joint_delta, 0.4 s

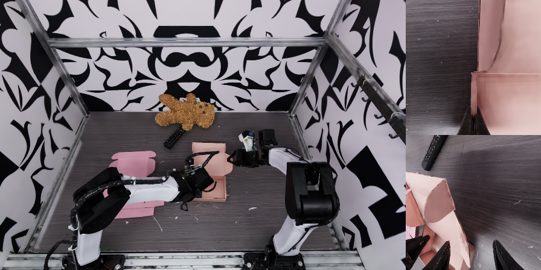R joints 0 99 57 -21 -37 3, 380 -202 88, 35 60 -72, 23 -80 -56, 51. L joints -59 114 70 -25 -27 -50, 287 -14 34, 54 -2 -84, -5 -100 -1, 4. Camera -120 -52 878, 63 -2 -78, -1 -100 1

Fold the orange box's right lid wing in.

R540495478538489535501 L500503503487505499496
